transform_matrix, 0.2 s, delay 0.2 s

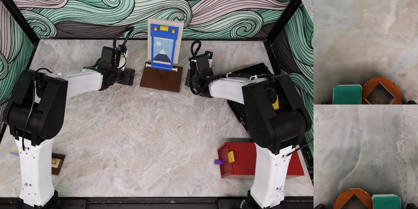R 500 -203 18, 64 -18 -74, -26 -97 1, 76. L 532 127 14, 64 -18 -75, -26 -97 0, 77. Camera 11 -5 708, 47 -1 -88, 0 -100 1
right matrix: 0.719 -0.261 0.644 0.500 -0.188 -0.965 -0.182 -0.203 0.669 0.010 -0.743 0.018; gripper: 0.076
left matrix: 0.724 -0.262 0.638 0.532 -0.194 -0.965 -0.176 0.127 0.662 0.004 -0.750 0.014; gripper: 0.077

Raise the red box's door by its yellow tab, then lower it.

right matrix: 0.749 -0.246 0.615 0.441 -0.186 -0.969 -0.162 -0.201 0.636 0.007 -0.772 0.047; gripper: 0.070
left matrix: 0.695 -0.336 0.636 0.490 -0.239 -0.942 -0.236 0.110 0.679 0.012 -0.734 0.046; gripper: 0.072
